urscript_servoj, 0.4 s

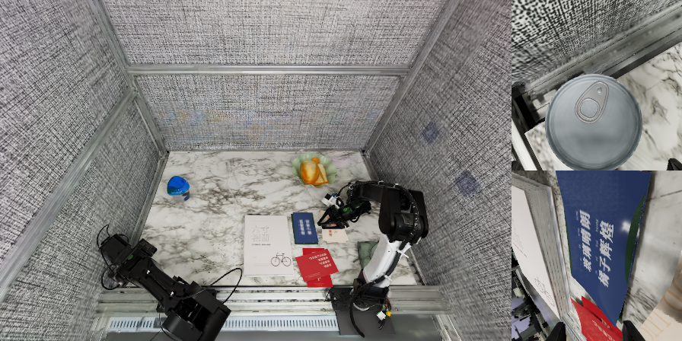R joints -9 112 65 -68 -48 -24, 264 -220 55, -17 77 -61, -1 -63 -78, 39. L joints 59 47 28 -37 -1 -1, 114 500 90, 28 48 -83, 87 -49 1, 93. Camera -128 68 889, 64 -1 -77, -1 -100 0
servoj([-0.1521, 1.9620, 1.1302, -1.1832, -0.8342, -0.4246]) # right
rq_move(149) # right
servoj([1.0359, 0.8272, 0.4842, -0.6415, -0.0187, -0.0219]) # left
rq_move(1) # left

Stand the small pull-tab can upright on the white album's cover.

servoj([-0.1392, 1.8430, 1.2749, -1.4567, -0.7197, -0.3342]) # right
rq_move(146) # right
servoj([1.0339, 0.9722, 0.4121, -0.4231, -0.0225, -0.0267]) # left
